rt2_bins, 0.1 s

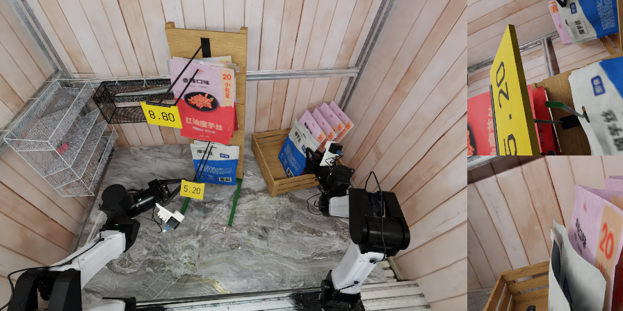R 472 -345 210, 99 14 7, 16 -94 -30, 19. L 320 125 275, 43 -90 5, 36 12 -92, 2. Camera -94 -9 858, 66 -4 -75, -8 -100 -1

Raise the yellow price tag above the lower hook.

0 133 129 128 130 129 125 202 123 129 131 128 128 128 250
